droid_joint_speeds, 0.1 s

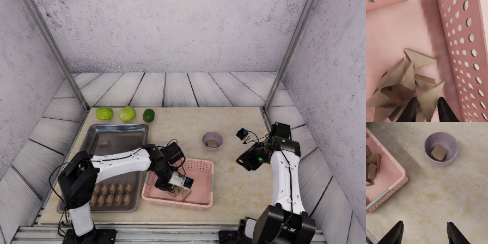R joints -19 70 64 -65 -29 -54, 266 -312 191, 43 37 -82, 64 -77 -1, 54. L joints -53 106 76 -51 16 56, 188 -20 68, -12 -28 -95, -94 35 1, 24. Camera -166 -79 887, 67 2 -74, 1 -100 -2

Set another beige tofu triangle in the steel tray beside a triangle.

[0.00, 0.00, 0.00, 0.00, 0.00, 0.00, 0.36, 0.00, 0.00, 0.02, -0.06, 0.00, 0.00, 0.75]
